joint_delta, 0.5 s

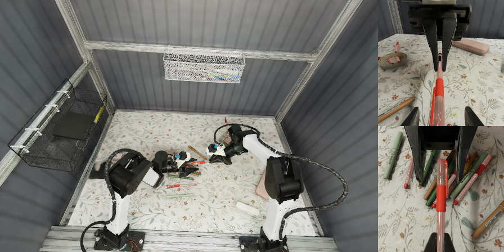R joints 13 116 87 -58 -47 -86, 347 -88 92, -15 73 -67, 98 20 0, 8. L joints -26 119 40 71 52 6, 327 -4 81, 19 -98 -10, -98 -20 1, 50. Camera -69 31 871, 63 0 -77, 4 -100 2

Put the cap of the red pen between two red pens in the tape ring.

R500500500500500500492 L504503499509502500501
